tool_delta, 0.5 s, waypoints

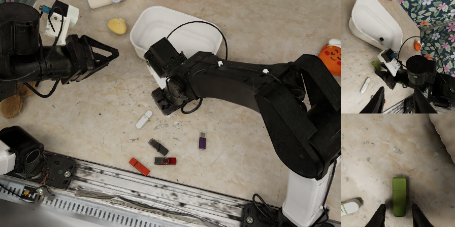R 0 712 350, -17 95 25, 83 0 56, 37. L -129 511 350, 76 49 44, 59 -80 -13, 41. Camera 733, 0 92 40, 100 0 0

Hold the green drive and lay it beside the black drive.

R490501512500496500499 L500500500500500500501
